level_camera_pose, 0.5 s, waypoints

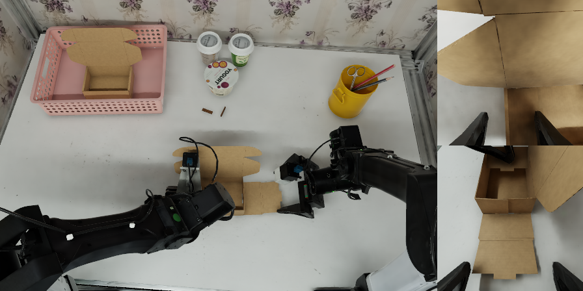R 150 808 278, -78 62 0, 0 -1 100, 87. L -56 795 270, 3 77 63, 100 0 -5, 50. Camera 842, 0 90 44, 100 0 0
R537702319422562500500499600087 L486699318503577563600500495050

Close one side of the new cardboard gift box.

R537702319422563499500502600087 L484701319499575566600501501036
